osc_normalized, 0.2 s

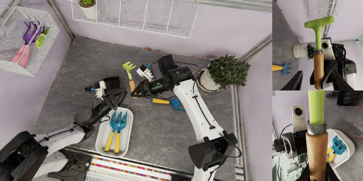R 341 39 215, -31 81 -49, 25 -43 -87, 23. L 347 92 211, 78 -62 9, -10 2 99, 55. Camera 152 -2 781, 35 7 -94, 19 -98 0

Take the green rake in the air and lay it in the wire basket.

[-0.001, 0.001, -0.003, 0.000, 0.000, 0.000, 1.00, 0.000, 0.000, 0.000, 0.000, 0.000, 0.000, -0.21]
